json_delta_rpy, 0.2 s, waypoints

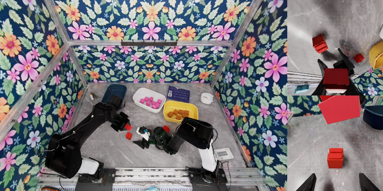R 213 93 42, 30 90 -32, 95 -31 0, 72. L 237 147 136, 8 -44 -89, 74 -58 35, 31. Camera -152 50 875, 65 0 -76, 0 -100 0

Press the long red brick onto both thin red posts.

{"right": {"position": {"x": -2.7, "y": -0.1, "z": -7.7}, "rotation": {"roll": 0.1, "pitch": 0.8, "yaw": -0.6}}, "left": {"position": {"x": -4.3, "y": 19.7, "z": -14.9}, "rotation": {"roll": 5.6, "pitch": 11.4, "yaw": 11.0}, "grip": 0.00}}
